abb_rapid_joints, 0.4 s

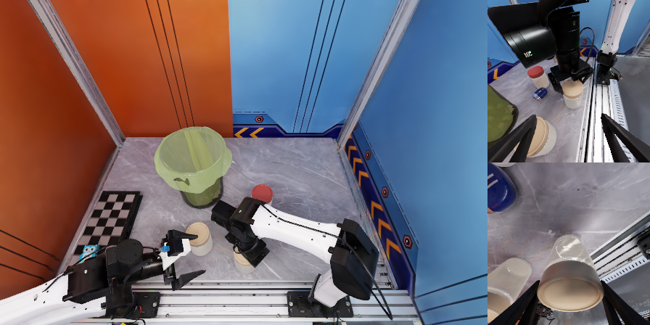R joints 60 90 70 -71 -1 103, 134 -75 117, -2 -1 -100, -70 -71 2, 83. L joints -66 26 26 -20 3 7, 93 65 217, 33 -88 -35, -94 -32 -10, 93. Camera -117 -61 868, 64 -1 -77, 0 -100 0
T_ROB_R: MoveAbsJ [59.8,90.4,69.7,-70.8,-0.6,103.5], vmax, fine, tool0;
T_ROB_R: g_MoveTo 82.7;
T_ROB_L: MoveAbsJ [-66.4,26.1,26.0,-19.8,2.7,6.8], vmax, fine, tool0;
T_ROB_L: g_MoveTo 93.0;

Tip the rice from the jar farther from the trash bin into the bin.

T_ROB_R: MoveAbsJ [59.9,90.6,68.8,-69.5,-0.7,103.7], vmax, fine, tool0;
T_ROB_R: g_MoveTo 93.8;
T_ROB_L: g_MoveTo 93.8;
